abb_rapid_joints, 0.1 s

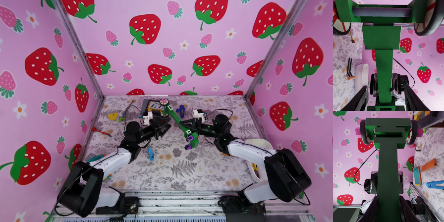R joints 27 84 41 40 -49 88, 306 -14 254, 26 96 -1, -1 -1 -100, 28. L joints -24 77 34 45 37 -90, 318 53 258, 49 -87 0, 0 0 100, 52. Camera -122 61 885, 64 0 -77, -1 -100 -1
T_ROB_R: MoveAbsJ [26.5,84.4,41.4,39.6,-49.0,87.6], vmax, fine, tool0;
T_ROB_R: g_MoveTo 27.9;
T_ROB_L: MoveAbsJ [-24.0,76.9,33.7,44.9,36.5,-90.4], vmax, fine, tool0;
T_ROB_L: g_MoveTo 52.3;

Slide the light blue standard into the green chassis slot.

T_ROB_R: MoveAbsJ [24.3,77.7,42.3,28.2,-50.4,80.0], vmax, fine, tool0;
T_ROB_R: g_MoveTo 0.0;
T_ROB_L: MoveAbsJ [-22.2,76.6,35.2,37.9,37.5,-81.0], vmax, fine, tool0;
T_ROB_L: g_MoveTo 64.8;
